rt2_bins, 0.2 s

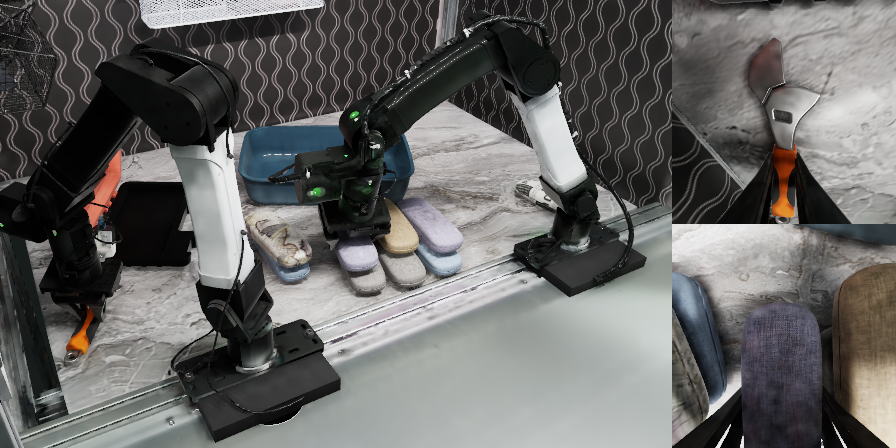R 154 58 53, 36 -10 -93, -25 -97 1, 62. L 216 478 14, 15 -2 -99, -48 -87 -6, 23. Camera -608 517 667, 73 -41 -55, -48 -87 1

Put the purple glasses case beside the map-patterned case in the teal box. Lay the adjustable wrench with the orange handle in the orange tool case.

0 128 128 139 128 128 128 197 129 127 140 128 128 128 255
